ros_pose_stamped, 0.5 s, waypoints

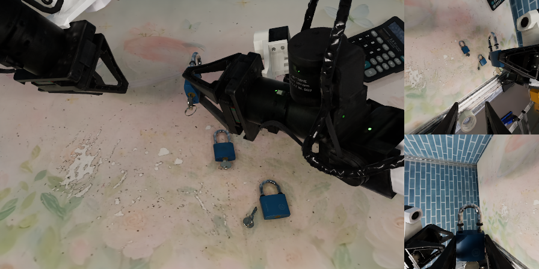R 269 5 258, 50 83 -26, -4 -28 -96, 37. L 235 115 297, 17 -54 -83, -35 -81 46, 37. Camera -117 -12 716, 56 2 -83, 2 -100 -1
right_pose: {position: {x: 0.2693, y: 0.0052, z: 0.2576}, orientation: {x: -0.777, y: 0.169, z: -0.194, w: 0.575}}
right_gripper: {position: 0.0371}
left_pose: {position: {x: 0.2351, y: 0.1155, z: 0.2970}, orientation: {x: 0.944, y: -0.151, z: 0.130, w: 0.264}}
left_gripper: {position: 0.0373}

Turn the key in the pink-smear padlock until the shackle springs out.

right_pose: {position: {x: 0.3008, y: 0.0190, z: 0.1982}, orientation: {x: -0.869, y: 0.122, z: -0.205, w: 0.434}}
right_gripper: {position: 0.0000}
left_pose: {position: {x: 0.2603, y: 0.1787, z: 0.2648}, orientation: {x: 0.934, y: -0.233, z: 0.217, w: 0.163}}
left_gripper: {position: 0.0380}
